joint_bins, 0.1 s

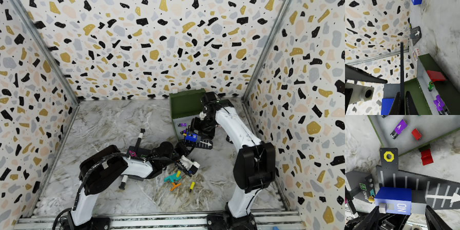R joints 13 102 90 -69 -18 27, 343 -180 176, 10 33 -94, -22 -91 -35, 64. L joints -56 122 61 51 3 100, 313 -168 132, 52 -84 -17, 5 23 -97, 5. Camera -119 -55 884, 64 -2 -77, -3 -100 0

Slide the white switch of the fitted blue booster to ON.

128 128 128 128 128 128 147 128 128 128 128 128 128 0
